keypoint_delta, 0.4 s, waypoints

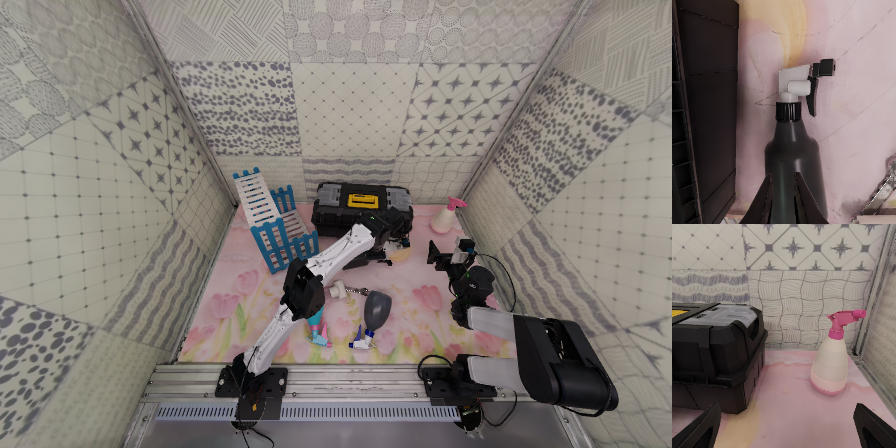R 386 622 422, 0 2 100, 100 0 0, 94. L 142 681 435, 11 93 34, 4 34 -94, 15. Camera 801, 0 77 64, 100 0 0

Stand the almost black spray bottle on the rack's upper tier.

R500500500 L500500500503525432497475568
